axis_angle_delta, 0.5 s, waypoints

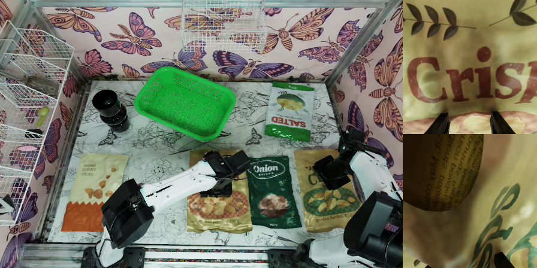R 264 -408 62, 0 1 -100, -89 -45 -1, 45. L 214 -26 70, 0 -1 -100, 0 -100 1, 42. Camera 19 14 897, 45 1 -89, 1 -100 0

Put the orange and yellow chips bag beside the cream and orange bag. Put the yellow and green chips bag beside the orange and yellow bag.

right position: 0.7 17.7 2.0; rotation: 0.17 0.46 0.87 3.9; gripper: 4.4
left position: 0.7 17.2 1.8; rotation: -0.02 0.29 -0.96 1.8; gripper: 4.1
